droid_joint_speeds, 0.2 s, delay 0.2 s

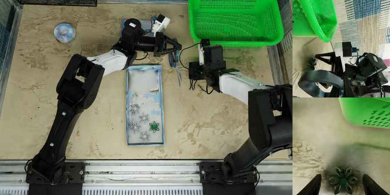R joints 12 103 50 -2 3 5, 410 -233 24, 56 5 -82, 10 -100 0, 65. L joints -30 147 102 41 65 -72, 445 -131 124, -8 -100 -3, -22 -1 98, 8. Camera 1 -2 870, 31 -1 -95, 0 -100 1

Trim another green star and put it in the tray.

[0.01, -0.01, 0.01, -0.02, 0.02, 0.01, 0.36, 0.00, 0.00, -0.01, 0.01, 0.00, 0.00, 1.00]
